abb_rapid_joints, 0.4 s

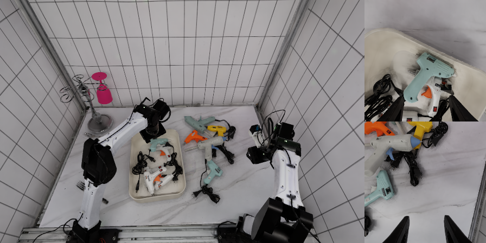R joints -24 74 64 -57 -18 -35, 286 -375 172, 47 13 -87, 26 -96 0, 47. L joints -33 127 120 -72 -13 -64, 422 78 123, 28 8 -96, 53 -85 8, 61. Camera -134 -61 891, 65 0 -76, -1 -100 -1
T_ROB_R: MoveAbsJ [-24.2,73.6,64.3,-56.7,-18.5,-35.2], vmax, fine, tool0;
T_ROB_R: g_MoveTo 47.1;
T_ROB_L: MoveAbsJ [-33.3,126.9,119.9,-71.6,-13.1,-64.3], vmax, fine, tool0;
T_ROB_L: g_MoveTo 61.5;

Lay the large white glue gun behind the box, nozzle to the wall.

T_ROB_R: g_MoveTo 47.6;
T_ROB_L: MoveAbsJ [-37.9,125.8,121.6,-68.1,1.3,-60.8], vmax, fine, tool0;
T_ROB_L: g_MoveTo 62.5;
